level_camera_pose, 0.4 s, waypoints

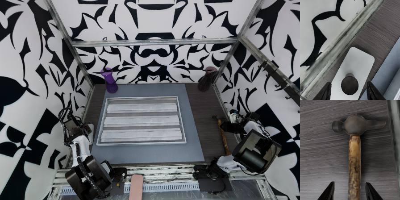R 521 816 376, -10 89 45, 98 16 -9, 43. L -437 778 334, -41 77 49, 77 1 63, 49. Camera 880, 0 80 60, 100 0 0
R630704344490589545598516491043 L391694334459577549577501563049

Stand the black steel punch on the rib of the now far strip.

R630704344490589545598516491044 L390701334459577549578501563050
